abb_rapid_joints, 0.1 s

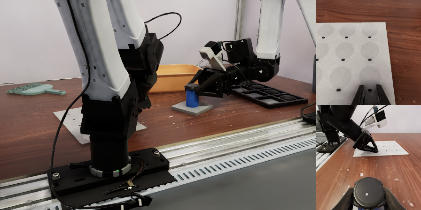R joints 31 118 27 74 -62 -13, 219 2 57, -7 98 -17, 100 7 -2, 40. L joints -42 66 11 1 -35 -38, 230 220 16, 73 10 -67, 13 -99 0, 17. Camera -429 419 266, 86 -41 -32, -43 -90 0
T_ROB_R: MoveAbsJ [31.2,117.6,26.7,74.3,-62.2,-12.6], vmax, fine, tool0;
T_ROB_R: g_MoveTo 40.1;
T_ROB_L: MoveAbsJ [-42.1,66.2,11.4,1.1,-35.1,-37.8], vmax, fine, tool0;
T_ROB_L: g_MoveTo 17.0;

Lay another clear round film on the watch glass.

T_ROB_R: g_MoveTo 34.9;
T_ROB_L: MoveAbsJ [-42.1,66.2,11.4,1.1,-35.1,-37.7], vmax, fine, tool0;
T_ROB_L: g_MoveTo 12.4;
